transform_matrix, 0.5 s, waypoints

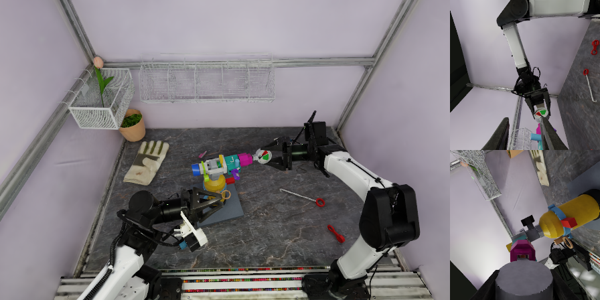R 368 -85 262, 8 97 -21, -41 -16 -90, 53. L 164 80 327, 15 -98 9, -9 -10 -99, 32. Camera -110 67 878, 63 -2 -77, -2 -100 0
right matrix: 0.909 -0.410 0.078 0.368 -0.155 -0.159 0.975 -0.085 -0.387 -0.898 -0.208 0.262; gripper: 0.053
left matrix: -0.985 -0.087 0.147 0.164 -0.138 -0.104 -0.985 0.080 0.101 -0.991 0.091 0.327; gripper: 0.032

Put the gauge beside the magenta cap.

right matrix: 0.911 -0.405 0.080 0.367 -0.154 -0.153 0.976 -0.084 -0.383 -0.902 -0.201 0.262; gripper: 0.012
left matrix: -0.985 -0.090 0.147 0.164 -0.138 -0.103 -0.985 0.080 0.104 -0.991 0.089 0.327
